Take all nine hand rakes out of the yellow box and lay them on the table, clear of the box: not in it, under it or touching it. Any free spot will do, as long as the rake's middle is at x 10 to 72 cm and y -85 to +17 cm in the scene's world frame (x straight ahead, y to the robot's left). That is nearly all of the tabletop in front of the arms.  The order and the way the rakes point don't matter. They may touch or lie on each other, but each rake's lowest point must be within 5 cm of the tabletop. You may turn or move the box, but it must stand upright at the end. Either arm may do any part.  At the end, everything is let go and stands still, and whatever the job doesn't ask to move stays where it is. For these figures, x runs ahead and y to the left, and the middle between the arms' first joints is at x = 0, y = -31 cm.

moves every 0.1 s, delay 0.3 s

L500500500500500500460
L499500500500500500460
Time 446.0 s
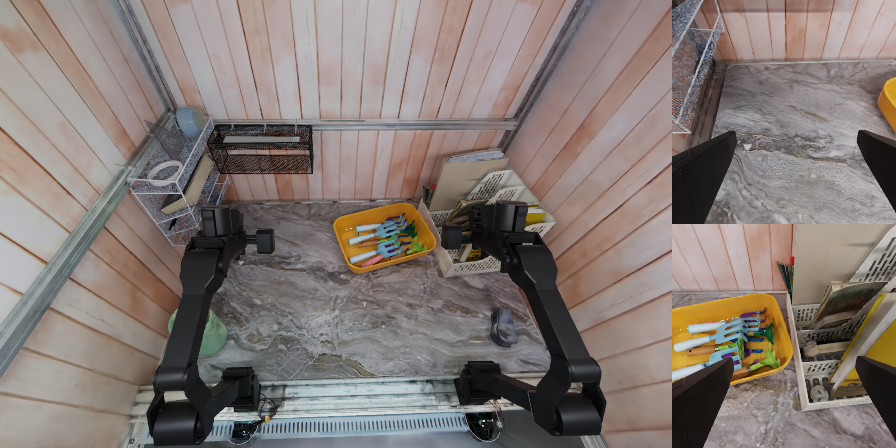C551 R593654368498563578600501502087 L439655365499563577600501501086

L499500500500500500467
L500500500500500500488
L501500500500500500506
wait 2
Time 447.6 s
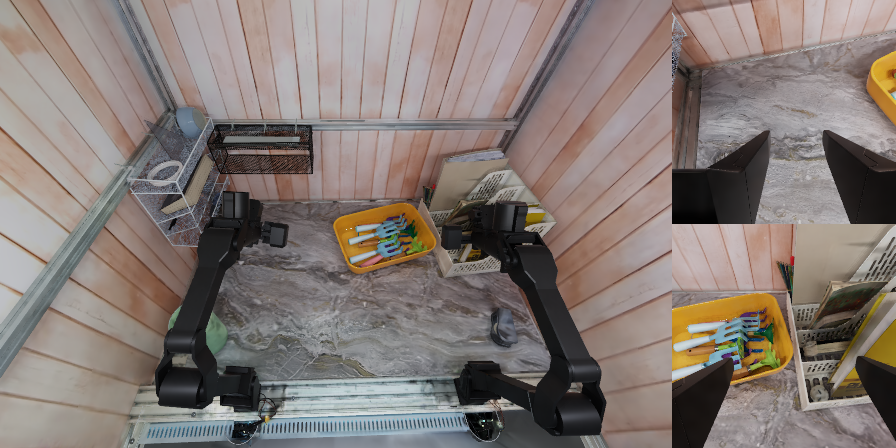C551 R593654368498563578600501502087 L452660377508573568597510479038

L566541525490526512500
L569545519490526512500
L569549513491526512500
L567551506492525511500
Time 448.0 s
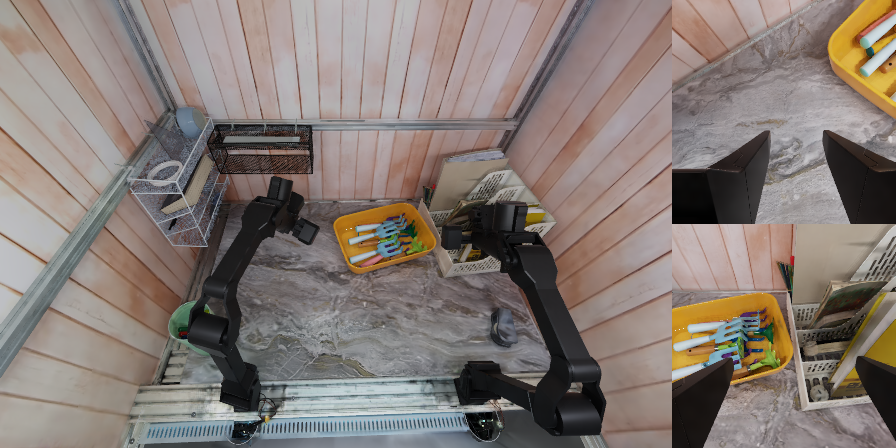C551 R593654368498563578600501502087 L476674389516583553582518446038

L564551499493524510500
L556549494493522509500
L548545490494519508500
L538538489495516507500
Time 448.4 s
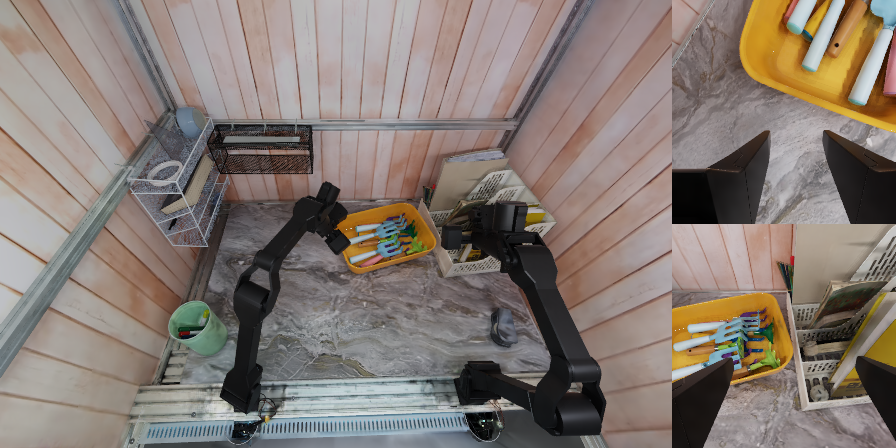C551 R593654368498563578600501502087 L504696392519592535555520419038

L528527491497512505500
L516516495499507503500
L506506499
hold
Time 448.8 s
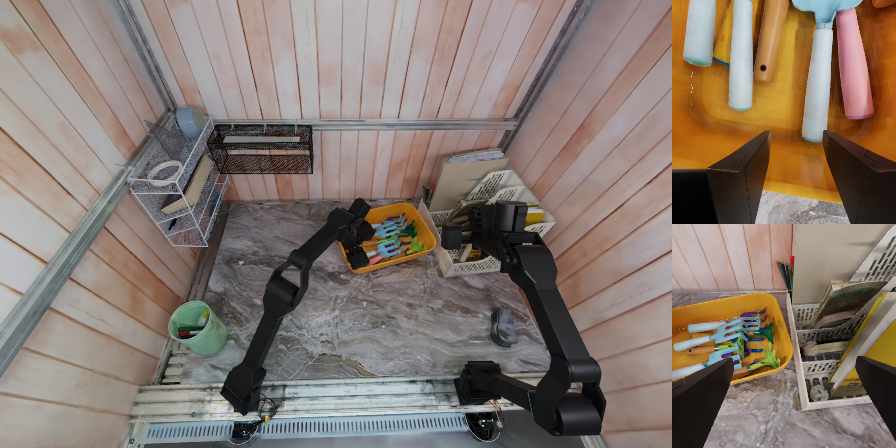C551 R593654368498563578600501502087 L520712387517596523532517407038

hold
hold
hold
hold
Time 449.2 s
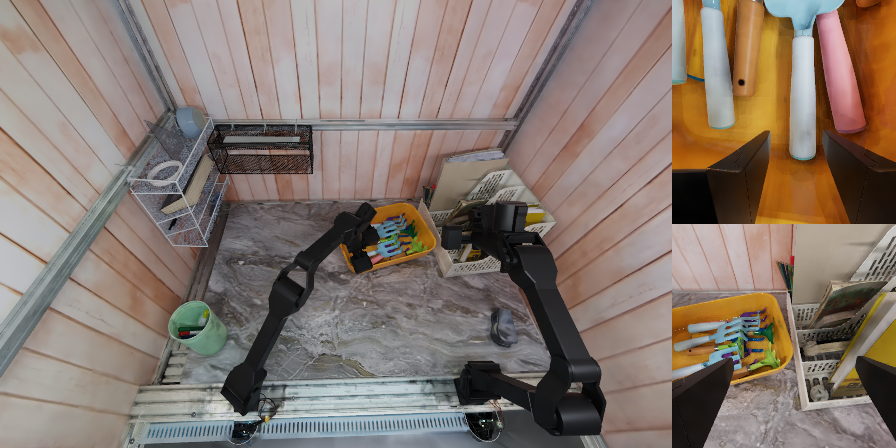C551 R593654368498563578600501502087 L522713387516596523530517406038

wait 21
L499502482495497501500
L495505446484490506500
L489505418477484512500
L488501429481486512500
L492501464491494507500
L496501493
hold
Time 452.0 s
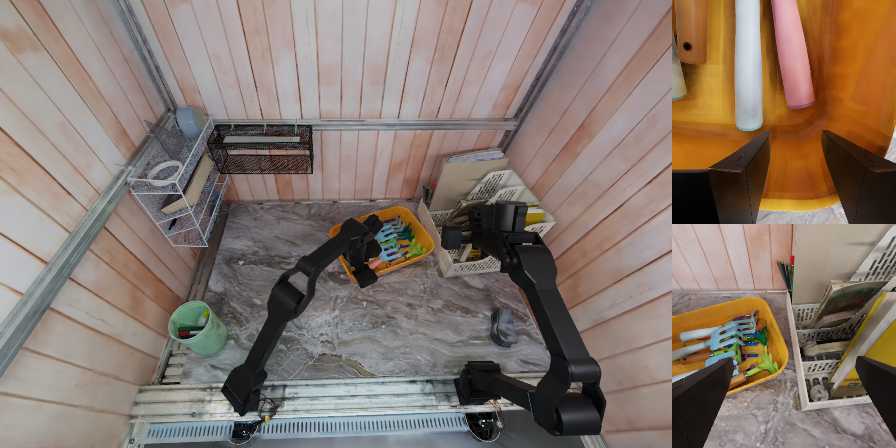C551 R593654368498563578600501502087 L519714361501600502545501411037

hold
hold
hold
hold
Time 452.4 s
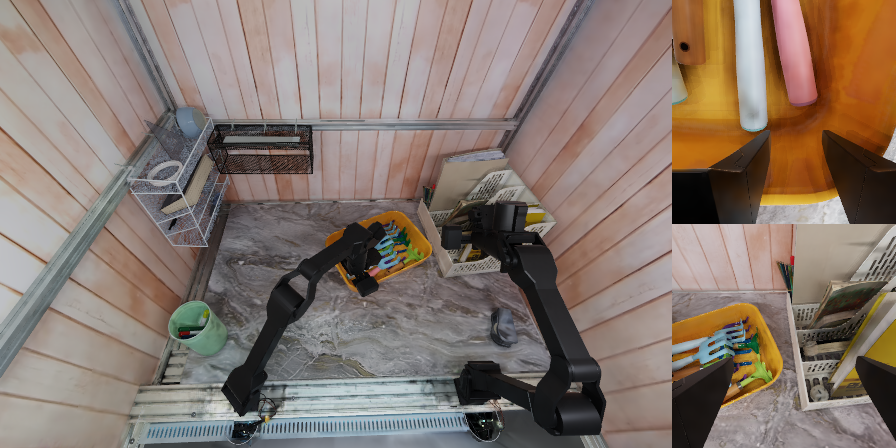C551 R593654368498563578600501502087 L518714360500600501545501411037

L501499504501500498500
L504498515504500493500
L508494529509502488500
L510490539513503484500
L509484545517504482500
L506480547518504482500
L503478542517504485500
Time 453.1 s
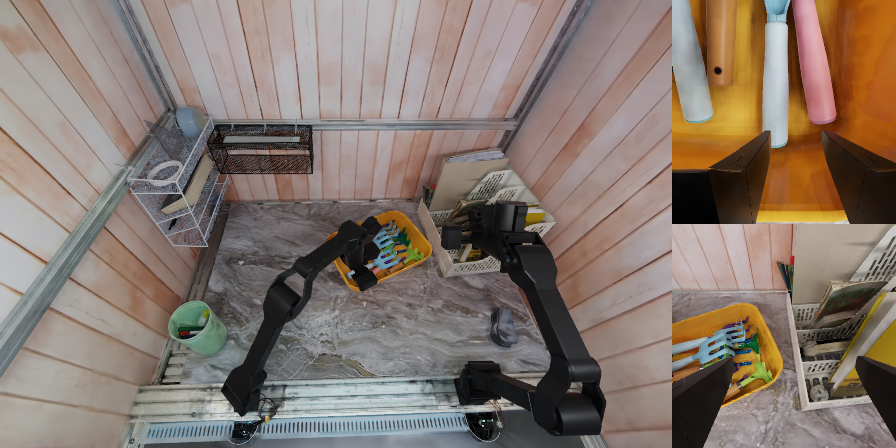C551 R593654368498563578600501502087 L520712370514598511544504410037

L501480533515503488500
L500486520510502493500
L501494508504501497500
L501498501
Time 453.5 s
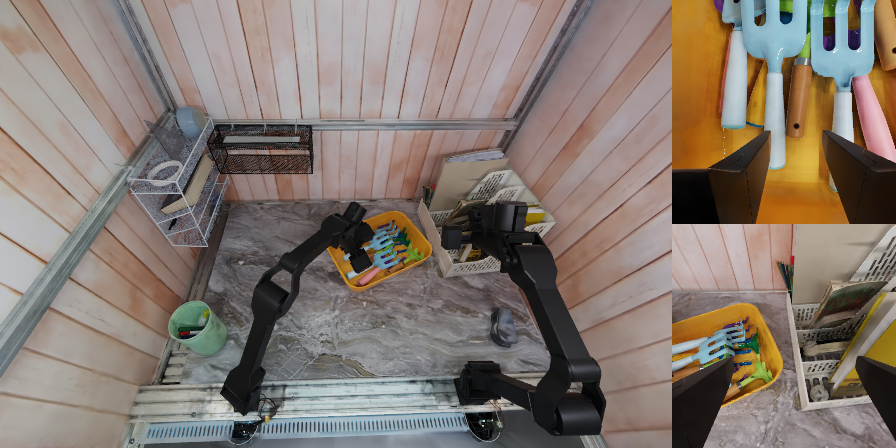C551 R593654368498563578600501502087 L521704387536588532541516410037

hold
hold
hold
hold
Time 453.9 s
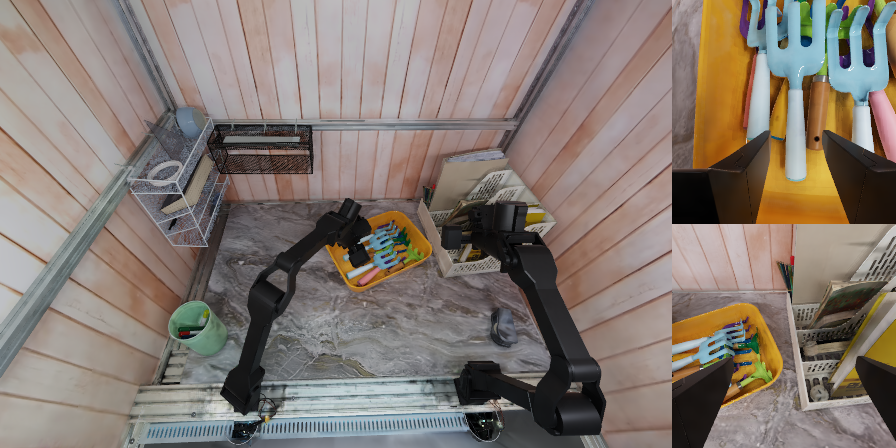C551 R593654368498563578600501502087 L522703389539585535541518411037

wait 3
L502505502
L504511504
L505514505
L506514505
L503508504
L502508503
L503510503499500501500
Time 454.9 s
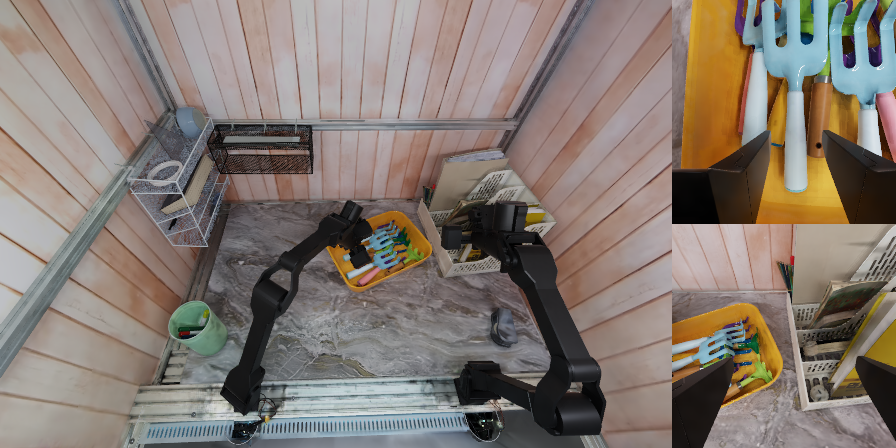C551 R593654368498563578600501502087 L524707391539586534541518410037

L504510504
L504510503
L502509503
L502508503
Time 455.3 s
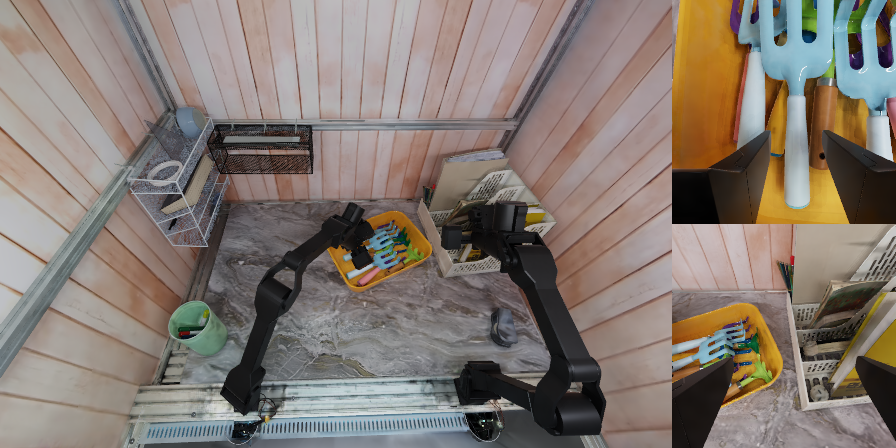C551 R593654368498563578600501502087 L525711392538586534540517410037

L501505503
L502505502
L502504502
L501505503500499501500
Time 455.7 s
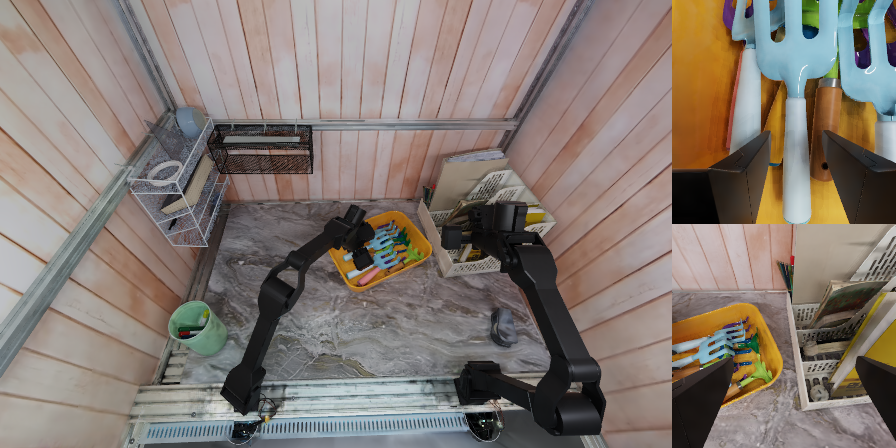C551 R593654368498563578600501502087 L526714393538586533540517410037

L501505503
L502504502
L502504501
L501504501
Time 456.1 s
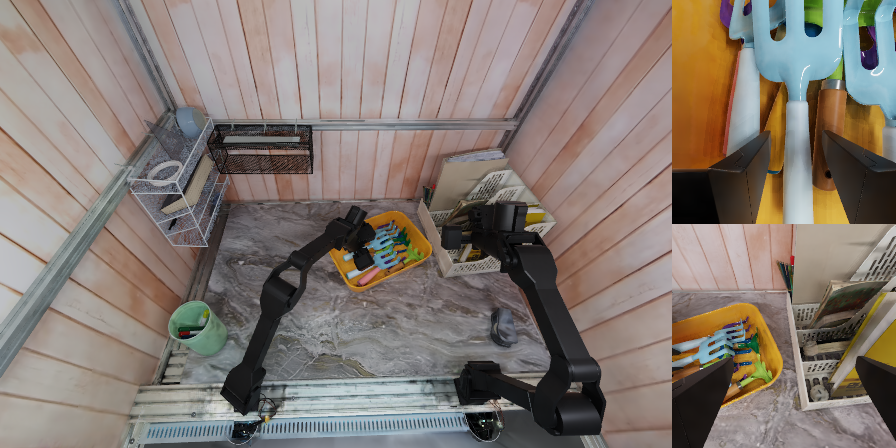C551 R593654368498563578600501502087 L527716394537586534541518411037

L501504501
L502506501
L502506501
L502507500
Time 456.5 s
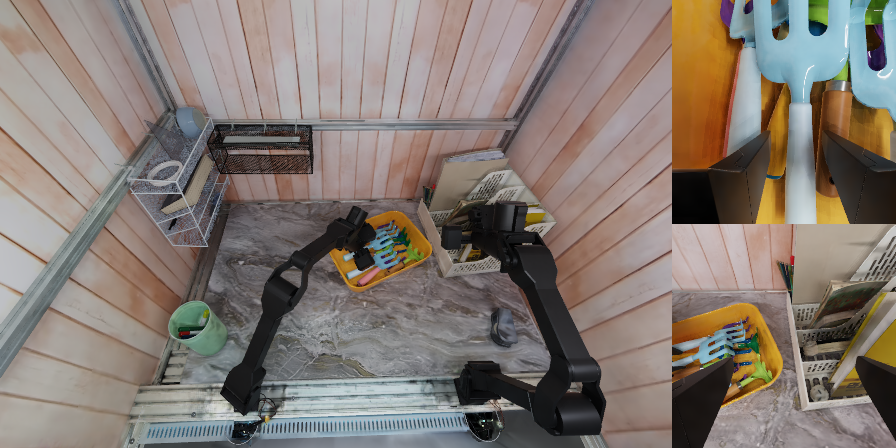C551 R593654368498563578600501502087 L527717394537586535541518411037

L501506500
L501508500
L501508501
L500506501
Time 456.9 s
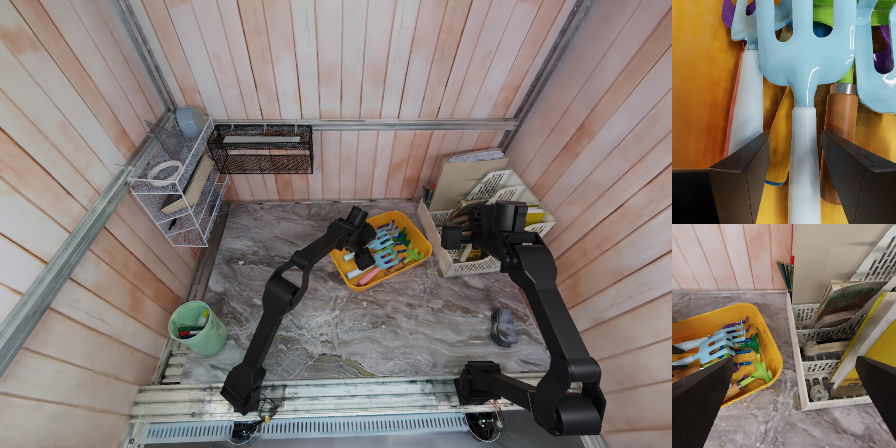C551 R593654368498563578600501502087 L528718395538586535541519411037

L500505499
L500506498
L499506499
L499506498
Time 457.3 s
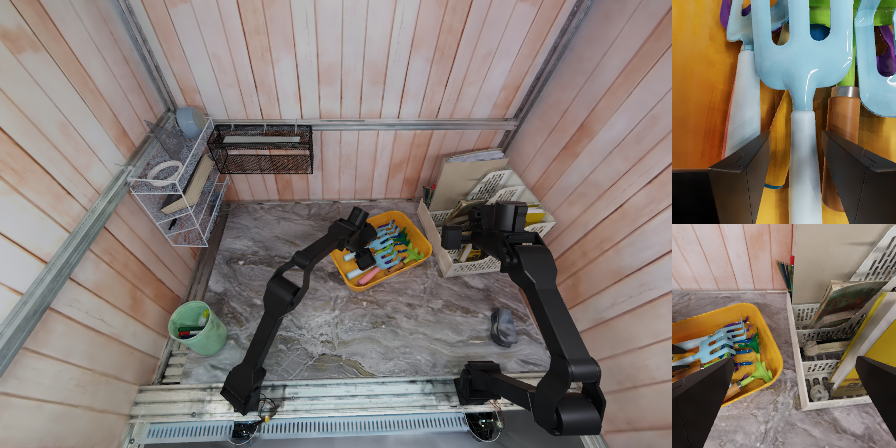C551 R593654368498563578600501502087 L528718396538585535541519411037

L498506499
L498507499
L499505499
L499507498
L499505499
L498507498
L498505499
L500505498
L499506499
L499506499
L499506498
L498506499
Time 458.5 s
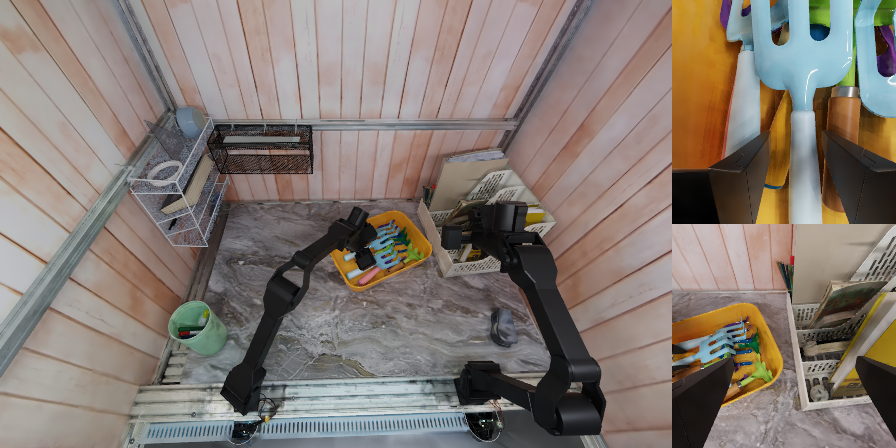C551 R593654368498563578600501502087 L529718396538585535541519411037

L499505499499500501463
L499505499499500501463
L499506497499500501478
L500502496499501500485
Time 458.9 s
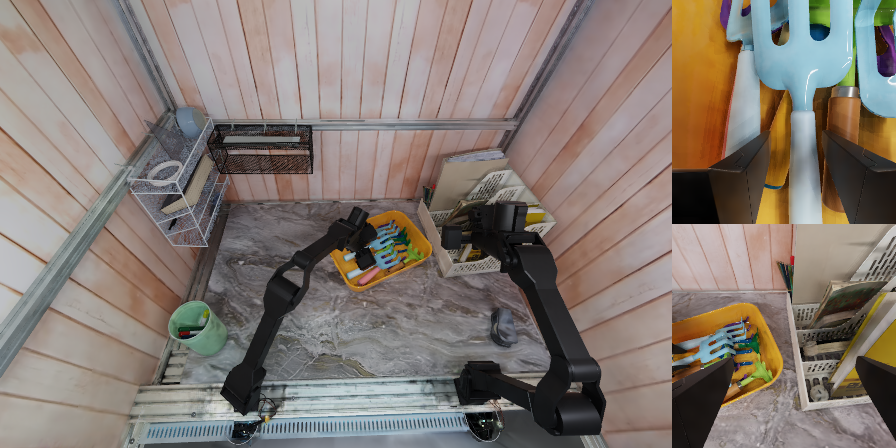C551 R593654368498563578600501502087 L528718396538585536541519411023

L498505496498500501485
L500506497498500501485
L500505498
L500505497
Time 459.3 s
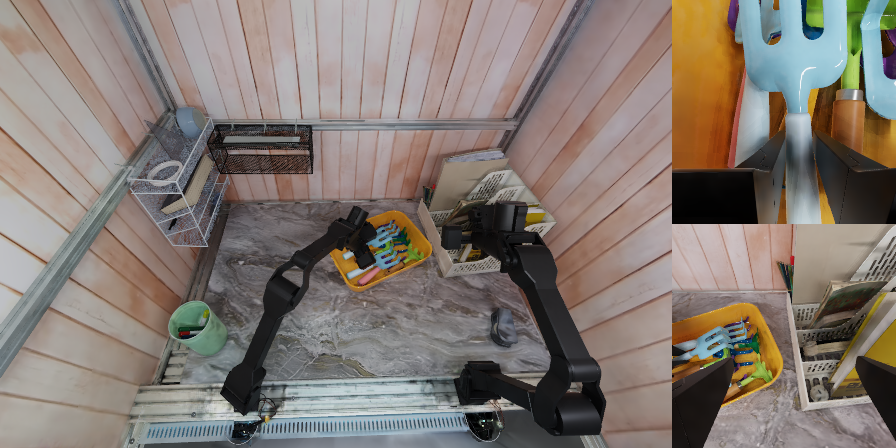C551 R593654368498563578600501502087 L528718397538585537542520411016

L500505497
L499506498
L499505498
L499504498
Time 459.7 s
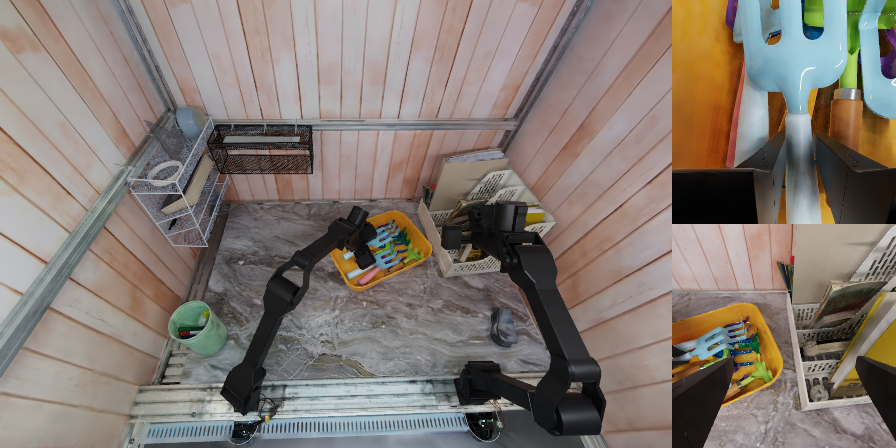C551 R593654368498563578600501502087 L528718396538585537542520411016

L499504498
L499505498
L499505498
L499505498
L500496499
L501476500500501499490
L501453500501501499490
L500434501504500498490
L498434498504499497490
L497456497503500498490
